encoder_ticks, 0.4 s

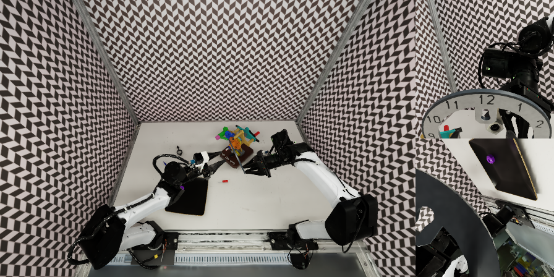R joints 13 80 66 -59 -60 53, 237 -98 224, -4 87 -49, -53 -43 -73, 21. L joints -38 67 31 54 30 3, 236 15 321, 34 -91 24, -90 -39 -19, 32. Camera -120 56 881, 63 1 -78, 0 -100 -2
2194,2955,2801,1381,1363,2654,21,1611,2812,2396,2658,2390,2085,32

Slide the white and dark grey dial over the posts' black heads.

2226,2967,2834,1366,1307,2679,0,1611,2812,2396,2658,2390,2085,32
